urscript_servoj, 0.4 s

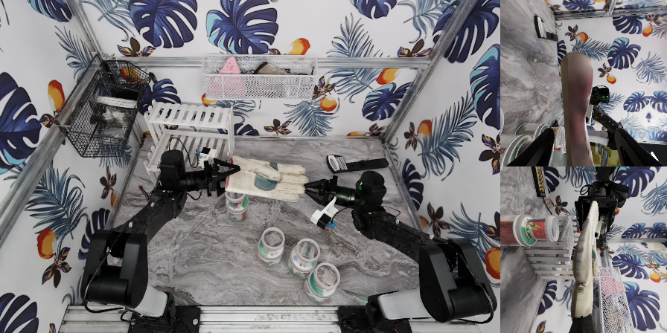R joints 9 82 37 41 -63 -94, 321 -101 238, 30 95 -4, 3 3 100, 0. L joints -7 87 51 23 70 -75, 350 105 259, 23 -97 -9, -2 -10 100, 61. Camera -118 61 892, 62 0 -78, 0 -100 0
servoj([0.1599, 1.4338, 0.6470, 0.7084, -1.1073, -1.6321]) # right
rq_move(255) # right
servoj([-0.1271, 1.5160, 0.8907, 0.3959, 1.2143, -1.3050]) # left
rq_move(90) # left

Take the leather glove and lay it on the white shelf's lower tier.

servoj([0.1599, 1.4322, 0.6470, 0.7084, -1.1073, -1.6321]) # right
servoj([-0.1383, 1.5497, 0.9260, 0.3702, 1.2025, -1.2817]) # left
rq_move(155) # left
